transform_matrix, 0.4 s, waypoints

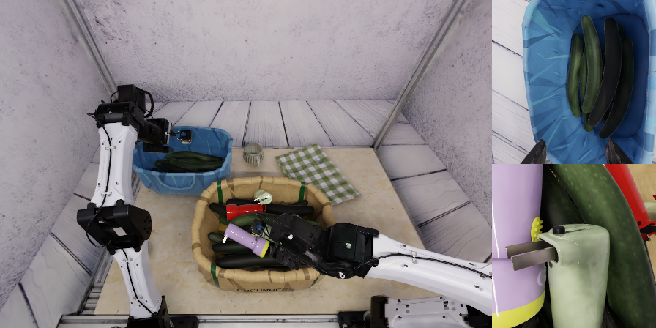R 183 -29 206, 52 32 -79, 83 -43 37, 46. L 487 301 292, 52 -26 -81, -83 9 -56, 43. Camera -70 61 803, 66 -1 -75, -3 -100 -1
right matrix: 0.223 0.826 0.517 0.183 0.845 -0.428 0.320 -0.029 0.486 0.366 -0.794 0.206; gripper: 0.046
left matrix: -0.216 -0.826 0.520 0.487 -0.962 0.089 -0.257 0.301 0.166 -0.556 -0.814 0.292; gripper: 0.043

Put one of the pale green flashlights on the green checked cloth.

right matrix: 0.214 0.831 0.513 0.186 0.846 -0.420 0.328 -0.029 0.488 0.364 -0.793 0.201; gripper: 0.045
left matrix: -0.215 -0.827 0.520 0.487 -0.963 0.089 -0.256 0.301 0.165 -0.556 -0.815 0.292
